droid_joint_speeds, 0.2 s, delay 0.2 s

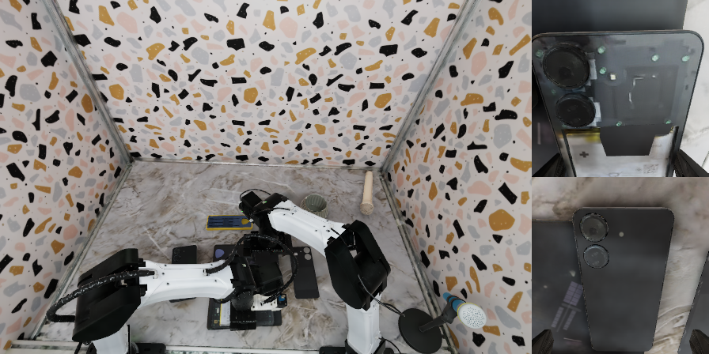R joints 42 112 86 -64 0 38, 272 -61 70, 1 0 -100, 7 -100 0, 100. L joints -69 106 68 -52 1 18, 118 0 34, 1 -2 -100, -100 -6 0, 80. Camera -99 -40 831, 68 -1 -74, 1 -100 3

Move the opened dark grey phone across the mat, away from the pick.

[0.01, 0.10, -0.29, 0.38, 0.00, 0.01, 0.05, 0.00, 0.01, -0.02, 0.03, 0.00, 0.00, 0.43]
